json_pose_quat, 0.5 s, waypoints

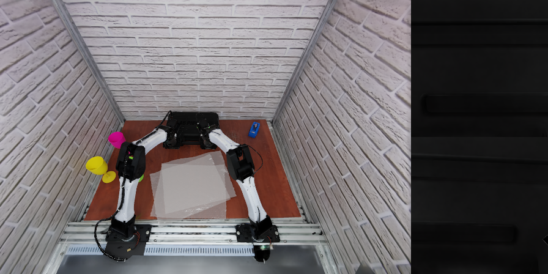R 482 -77 39, 30 -1 -95, 0 -100 1, 40. L 483 149 38, 30 1 -95, -1 -100 -2, 40. Camera -123 -50 891, 63 -1 -78, 0 -100 1
{"right": {"position": [0.482, -0.077, 0.039], "rotation": [0.006, 0.988, 0.001, 0.153], "gripper": 0.040}, "left": {"position": [0.483, 0.149, 0.038], "rotation": [0.008, -0.989, 0.004, -0.151], "gripper": 0.040}}

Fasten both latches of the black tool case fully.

{"right": {"position": [0.487, -0.073, 0.046], "rotation": [0.002, 0.985, -0.002, 0.170], "gripper": 0.056}, "left": {"position": [0.488, 0.147, 0.046], "rotation": [0.001, -0.986, 0.003, -0.164], "gripper": 0.056}}
